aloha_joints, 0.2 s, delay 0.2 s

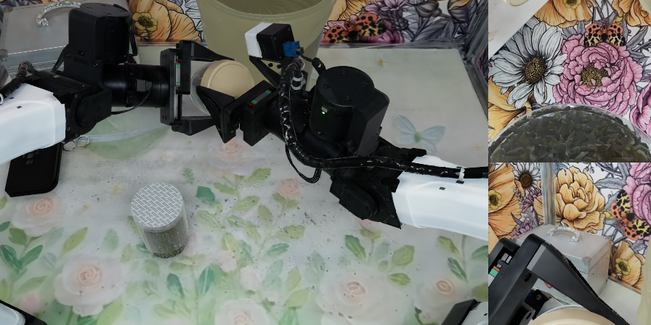R joints 46 78 45 33 0 1, 311 12 305, 71 71 0, 71 -71 0, 93. L joints -23 86 60 1 49 -113, 331 24 259, 25 -93 -28, 71 -2 70, 79. Camera -120 -3 704, 58 -1 -81, 0 -100 1
[-0.395, 1.503, 1.042, 0.014, 0.855, -1.974, 0.84, 0.799, 1.355, 0.783, 0.570, 0.005, 0.012, 0.99]

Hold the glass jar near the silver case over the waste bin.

[-0.395, 1.503, 1.042, 0.014, 0.859, -1.974, 0.64, 0.796, 1.386, 1.139, -0.214, 0.000, 0.007, 1.00]
